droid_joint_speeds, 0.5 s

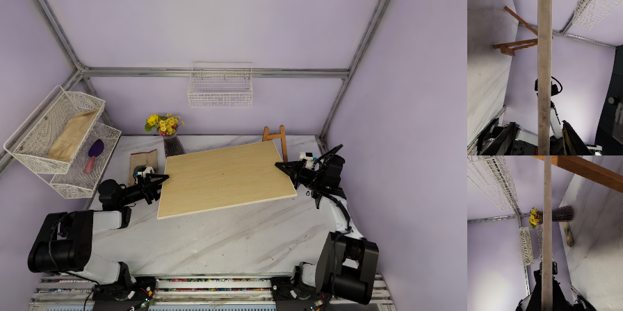R joints -16 77 46 4 -69 70, 355 -237 250, 56 81 -17, -17 -9 -98, 8. L joints 5 89 25 68 71 -105, 315 175 208, 40 -92 3, 17 10 98, 42. Camera -120 -61 902, 63 -1 -78, -1 -100 1

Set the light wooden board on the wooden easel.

[0.00, 0.00, 0.00, 0.00, 0.00, 0.00, 1.00, -0.09, 0.07, 0.08, -0.02, -0.04, 0.01, 0.55]
